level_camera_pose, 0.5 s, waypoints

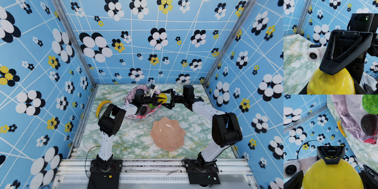R 149 675 521, -92 26 28, 9 85 -52, 91. L 151 675 522, 99 2 17, 15 -52 -84, 54. Camera 888, 0 77 64, 100 1 0
R537669380408526528509585448091 L538669381599502517515448416054

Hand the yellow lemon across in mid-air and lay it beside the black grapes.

R537669381408526528508585448027 L538669381599502517515448416013
